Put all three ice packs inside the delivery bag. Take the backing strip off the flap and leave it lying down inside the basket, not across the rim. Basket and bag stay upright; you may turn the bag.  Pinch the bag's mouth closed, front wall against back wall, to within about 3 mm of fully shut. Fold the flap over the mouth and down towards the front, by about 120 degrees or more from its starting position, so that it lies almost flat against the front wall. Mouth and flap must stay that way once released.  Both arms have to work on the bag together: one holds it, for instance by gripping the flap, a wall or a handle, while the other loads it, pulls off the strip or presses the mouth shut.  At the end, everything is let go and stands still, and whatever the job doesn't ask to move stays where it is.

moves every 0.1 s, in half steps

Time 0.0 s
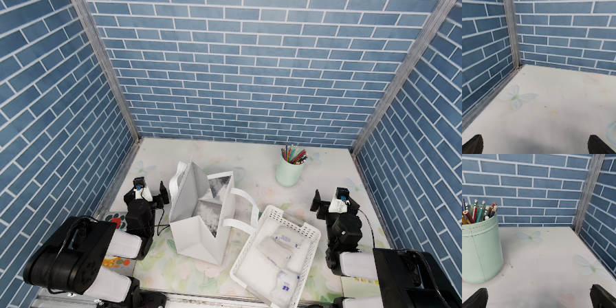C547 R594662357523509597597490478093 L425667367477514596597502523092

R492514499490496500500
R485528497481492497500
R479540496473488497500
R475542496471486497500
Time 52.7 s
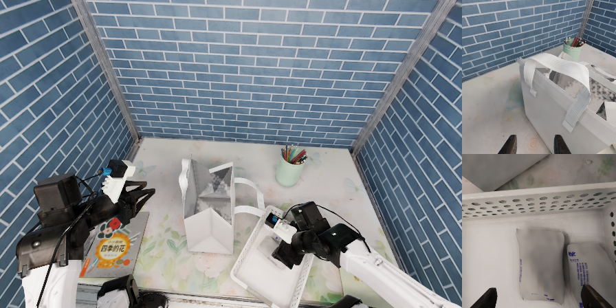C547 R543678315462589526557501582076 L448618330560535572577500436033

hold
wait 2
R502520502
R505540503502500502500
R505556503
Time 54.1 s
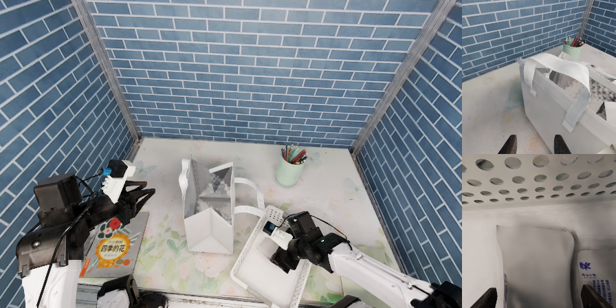C547 R543693316462589526556499583076 L448618330560535572577500436033

R501528494
R501528494
R502526491
R502524489496500501500
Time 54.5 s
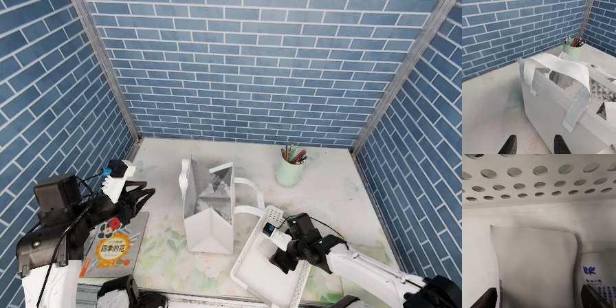C547 R543695316462589527556499583076 L448618330560535572577500436033

R502526489
R504528487
R504524487
R504518489
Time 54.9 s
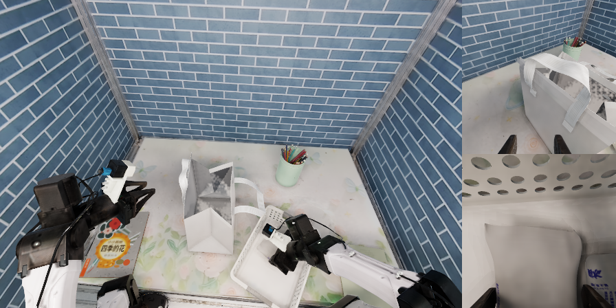C547 R543697316462589526556499583076 L448618330560535572577500436033

R502512491
R504512489
R504512487
R504512489
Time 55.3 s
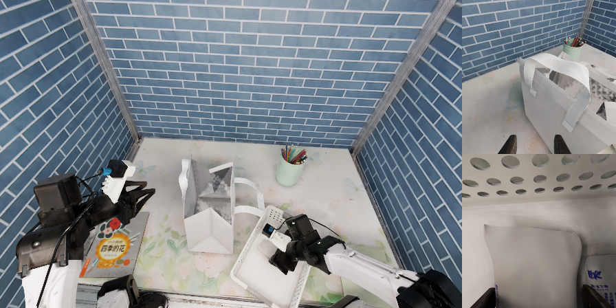C547 R543698316462589526556499583076 L448618330560535572577500436033

R504512489
R501506492
R499502496
hold
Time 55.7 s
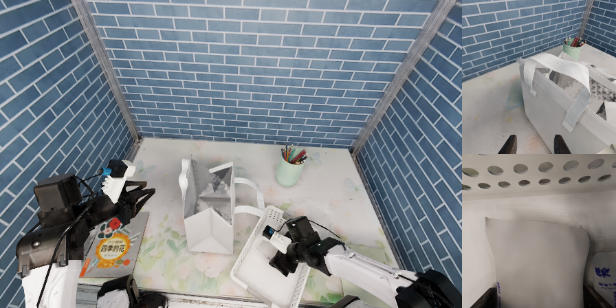C547 R543699315462589525556500583076 L448618330560535572577500436033

hold
hold
R502500500500500500495
R502502500500500500495
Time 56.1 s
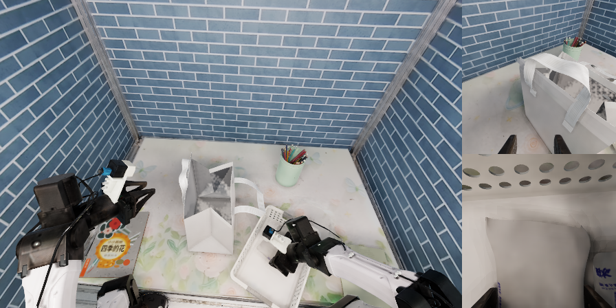C547 R543699315462589525556500583073 L448618330560535572577500436033

R502500500500500500492
R500500498500500500492
R500502498498500500492
R500500498500500500492
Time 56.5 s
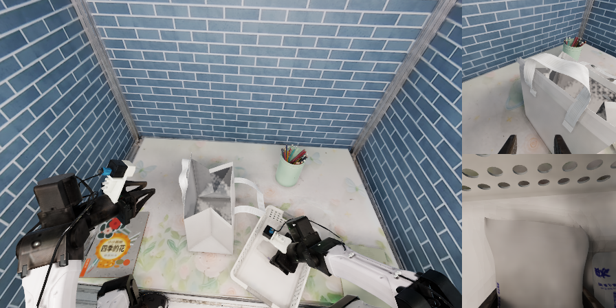C547 R543699315462589526556500583064 L448618330560535572577500436033

R500500498500500500492
R500502498498500500492
R502500498498500500492
R502500498500500500492
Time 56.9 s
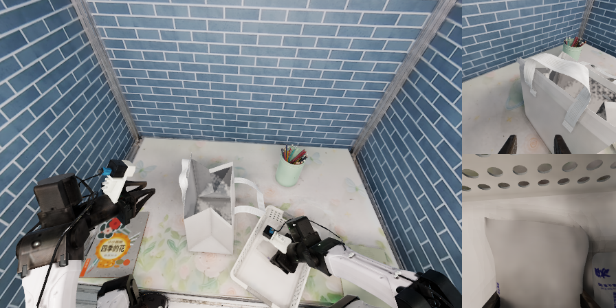C547 R543699315462589526556500583060 L448618330560535572577500436033

R502500498498500500495
R502502498500500500506
hold
hold
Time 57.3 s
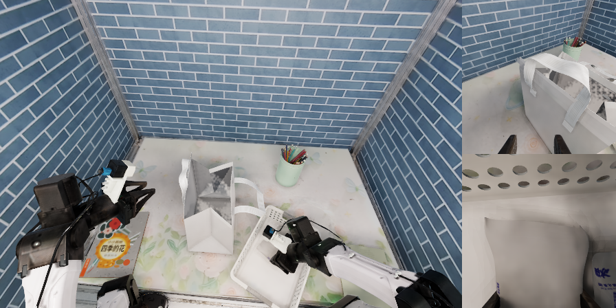C547 R543699315461589526556500583060 L448618330560535572577500436033

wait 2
R500492498
R500486498
R501472496498500498500
R502460498
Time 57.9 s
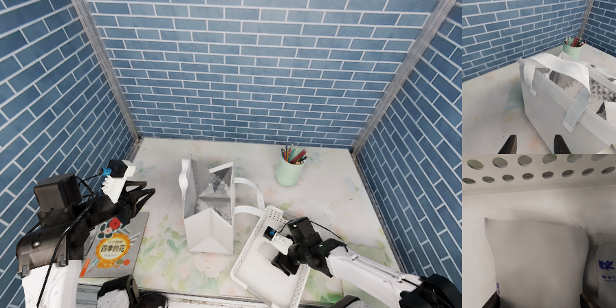C547 R544698313462590524556502583060 L448618330560535572577500436033

R498436500498500500500
R495414507
R511394518504512511500
R533386522504524522500
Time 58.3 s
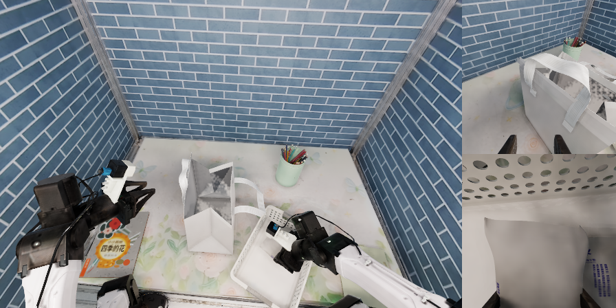C547 R546687313461588525559503581060 L448618330560535572577500436033

R548390520503534528500
R547394512503534530500
R536394506506534531500
R532390506508534533500
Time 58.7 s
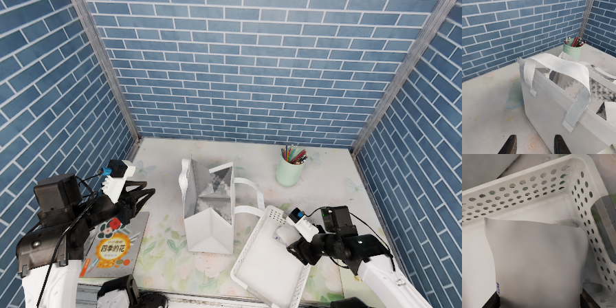C547 R555673316457582537575510566060 L448618330560535572577500436033

R524380508509536535500
R520370511509538535500
R501358518506536533500
R490352524504534532500
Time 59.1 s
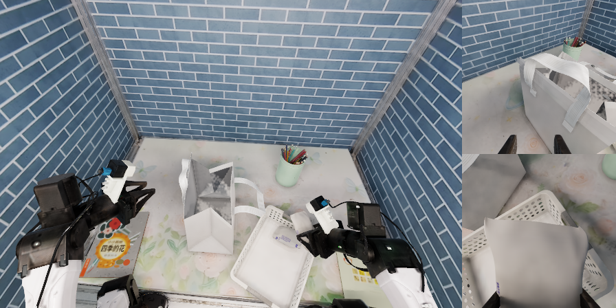C547 R560655318454574549585519549060 L448618330560535572577500436033

R470360534499526529500
R455372541496520523500
R440396548491516518500
R438410552490516512500
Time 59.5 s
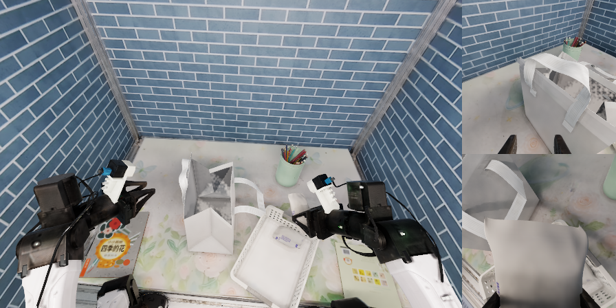C547 R551638322449571549585531544060 L448618330560535572577500436033

R440422552495516507500
R440426552499516506500
R438432550503516504500
R436436550503516504500
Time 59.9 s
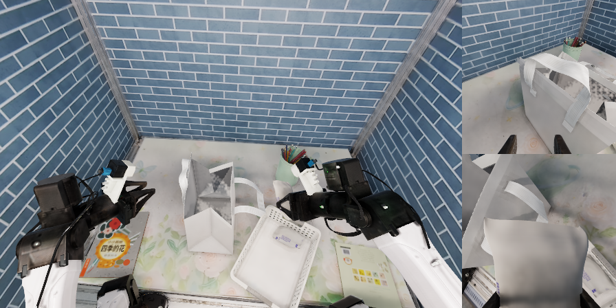C547 R540631328449573545585535540060 L448618330560535572577500436033

R434440549505516503500
R432442549507516503500
R427444546509516504500
R423446547511516504500
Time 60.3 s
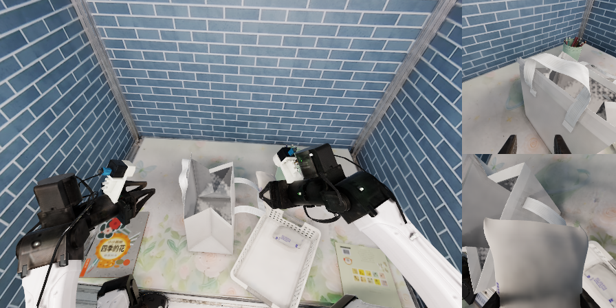C547 R528627332450575544586535537060 L448618330560535572577500436033

R421448545511516504500
R419448545513516506500
R418448542516516507500
R418450540516518507500
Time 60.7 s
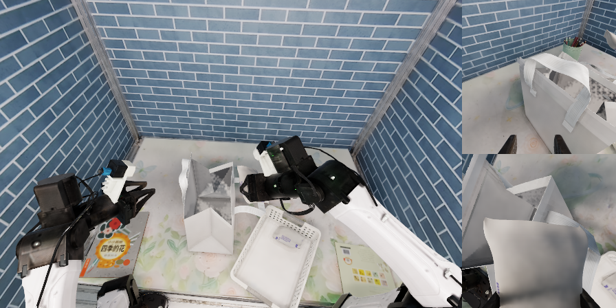C547 R515625335452576544587535535060 L448618330560535572577500436033

R416448540518518509500
R418446542518520509500
R444452537518518509500
R450454538518518509500
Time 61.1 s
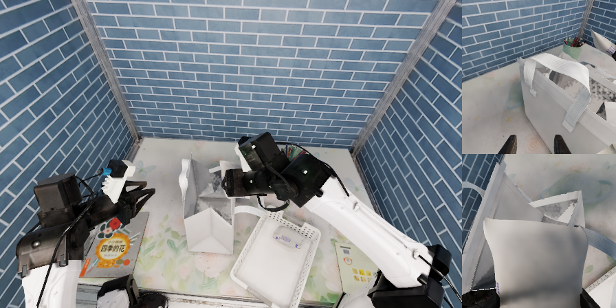C547 R503623337453575547588535533060 L448618330560535572577500436033

R458456534518518509500
R451454533518516511500
R454458529516514511500
R463460529516514509500
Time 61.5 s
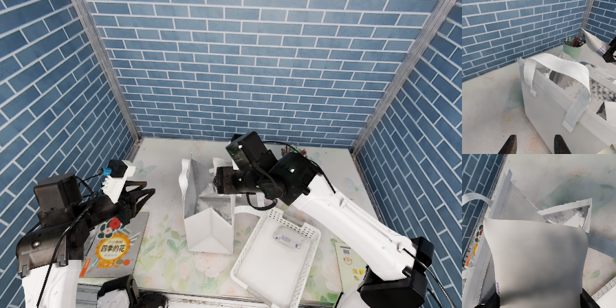C547 R498622339455574550589534529060 L448618330560535572577500436033

R467456530516512511500
R469456528516512511500
R472460525516510509500
R470460524516510509500
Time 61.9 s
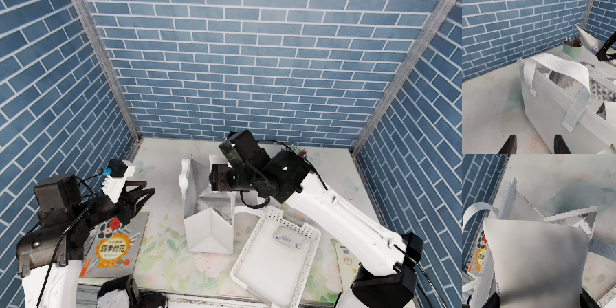C547 R495621341456573552590535527060 L448618330560535572577500436033

R470462524516508509500
R476462523516508509500
R481464520516508507500
R483462519514508510500
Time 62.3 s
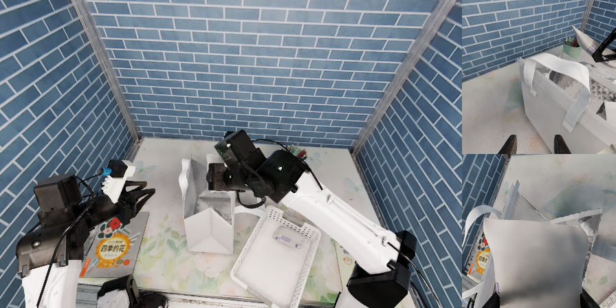C547 R493621341456572553590535527060 L448618330560535572577500436033

R485462519514506510500
R485464519514506510500
R485464519514506508500
R487468517514506508500
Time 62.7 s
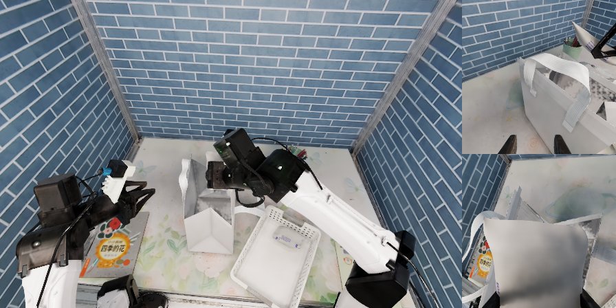C547 R492618342456570556590535526060 L448618330560535572577500436033

R488474512509504506500
R495486507505502505500
R499494504
hold
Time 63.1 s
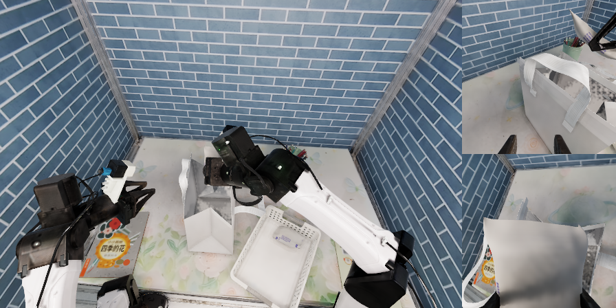C547 R491616344455567559589537527060 L448618330560535572577500436033

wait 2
R502504500
R502504500
R502504500
R502504500
R502504500
hold
R502504498
R500504498
R500504498
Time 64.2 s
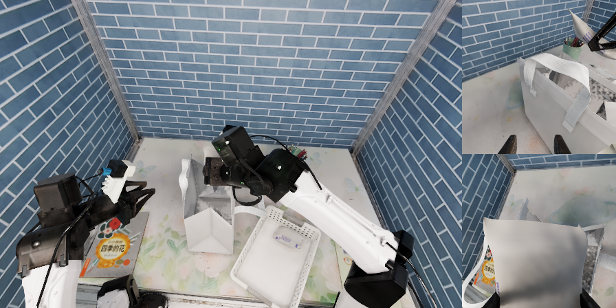C547 R491616344455567559589537527060 L448618330560535572577500436033

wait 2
R489516504498500498500
R477532510497502496500
R465548519495502495500
R458560524495502493500
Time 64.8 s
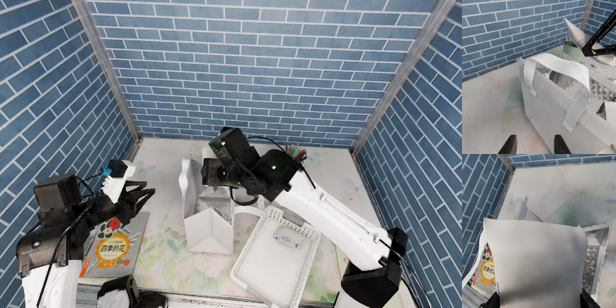C547 R488620345456569558590536526060 L448618330560535572577500436033

R459568522496502491500
R466562514499500492500
R471556509501498494500
R475558509501498492500
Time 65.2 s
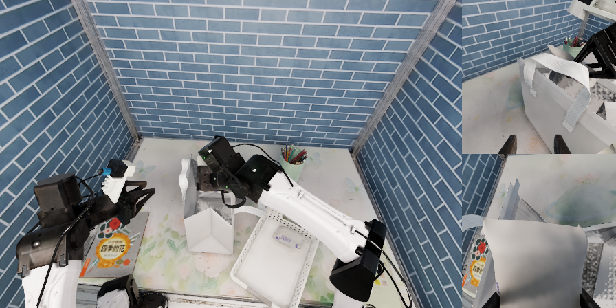C547 R485630347459573555591533525060 L448618330560535572577500436033

R474564511502496491500
R471570509502494489500
R473574507504492487500
R471570509504490487500
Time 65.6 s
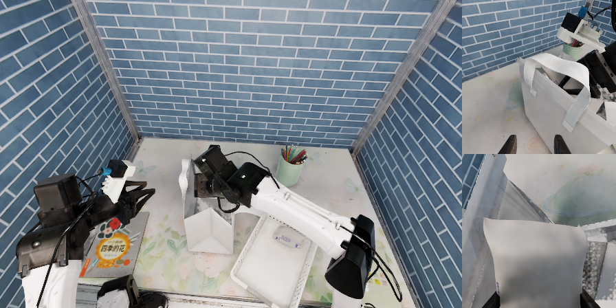C547 R482641348461575553592529526060 L448618330560535572577500436033

R475570509505486485500
R477572510505484485500
R482576503506476479500
R486580499505468473500
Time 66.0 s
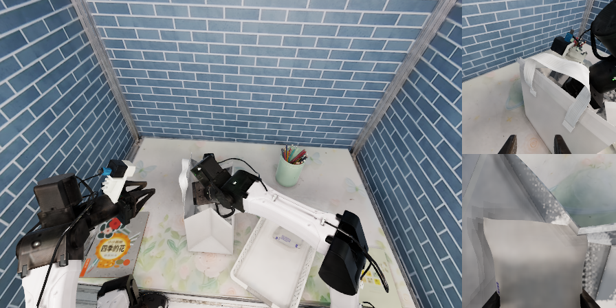C547 R480651349463577551592523531060 L448618330560535572577500436033

R490582492501462471500
R493584485497462470500
R499586482489466476500
R501588482482472479500
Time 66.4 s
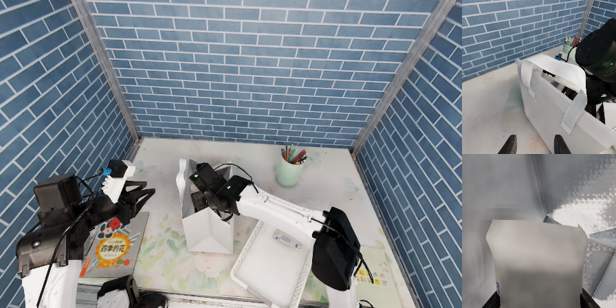C547 R479663347465583544588512547060 L448618330560535572577500436033

R508592478476478480500
R512594477472484481500
R514580475474488482500
R513576471474490482500
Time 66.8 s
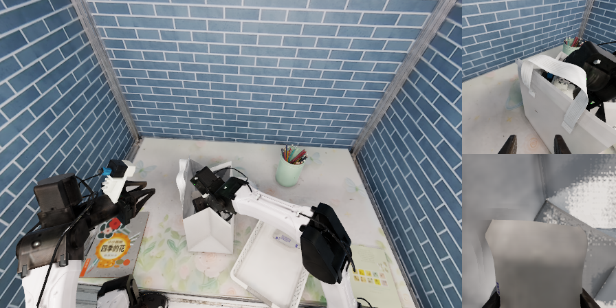C547 R480673346468588535586511550060 L448618330560535572577500436033

R513564473479492484500
R512556477481494485500
R513548481483496487500
R512534486486498488500
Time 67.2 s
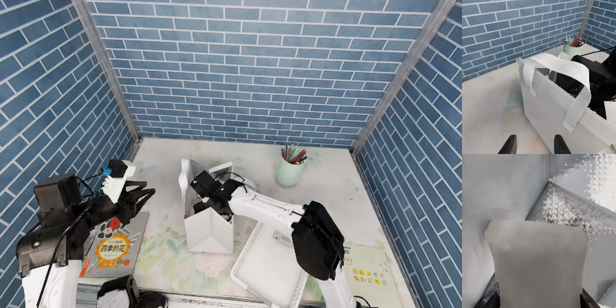C547 R481680344471592527586512550060 L448618330560535572577500436033

R510530486488498490500
R508526488488498490500
R506526491490500490500
R506528491490500490500
